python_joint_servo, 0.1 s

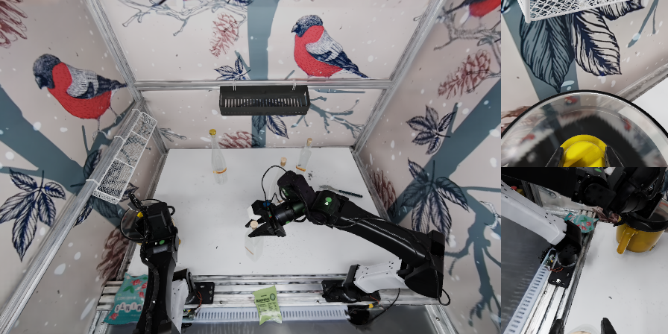R joints 55 79 74 -35 -43 -28, 121 64 290, -24 86 -45, 97 26 -2, 28. L joints 16 42 24 -8 -37 -16, 226 469 180, 52 77 -36, 82 -57 -2, 30. Camera -125 70 879, 64 -1 -77, -1 -100 0
right.servo_j([0.953, 1.380, 1.297, -0.607, -0.751, -0.489])
right.gripper.move(0.028)
left.servo_j([0.279, 0.732, 0.418, -0.140, -0.640, -0.283])
left.gripper.move(0.030)

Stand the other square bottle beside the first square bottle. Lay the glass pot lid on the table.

right.servo_j([0.952, 1.374, 1.291, -0.596, -0.760, -0.494])
right.gripper.move(0.000)
left.servo_j([0.280, 0.734, 0.414, -0.130, -0.638, -0.282])
left.gripper.move(0.000)
